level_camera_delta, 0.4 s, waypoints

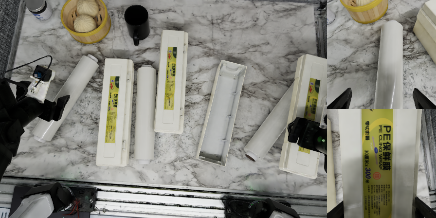R 388 627 71, 10 94 33, 96 0 -28, 83. L -334 668 194, 16 75 64, 90 15 -41, 83. Camera 780, 0 98 21, 100 0 0

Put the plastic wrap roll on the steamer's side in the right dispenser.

R500500500500500500487 L508504509507509497499
